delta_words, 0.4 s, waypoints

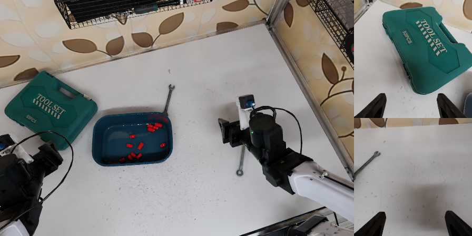R 171 683 270, -27 58 77, 95 6 30, 80. L -393 670 163, -28 63 73, 85 -19 49, 73. Camera 768, 0 93 37, 100 0 0

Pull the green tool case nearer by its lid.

R left 73 up 20 near 42 tipnear 20 cw 9 tipright 3 close 21 L left 17 down 7 away 106 tipnear 10 ccw 18 tipright 9 close 23
